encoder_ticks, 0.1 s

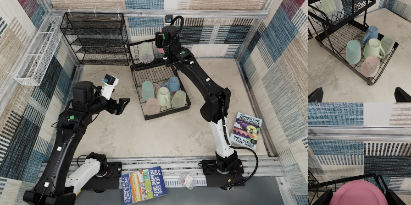R joints 32 129 137 -21 27 8, 590 -37 353, 97 6 -22, 6 -100 -4, 67. L joints -12 50 61 -43 23 10, 255 181 298, 67 -55 -51, -61 -79 6, 92. Camera -156 28 920, 51 0 -86, -2 -100 -2
2412,3519,3602,1812,2355,2139,67,1911,2613,2740,1555,2308,2166,92

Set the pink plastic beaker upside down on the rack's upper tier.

2407,3539,3618,1797,2346,2131,26,1926,2613,2734,1541,2308,2205,93
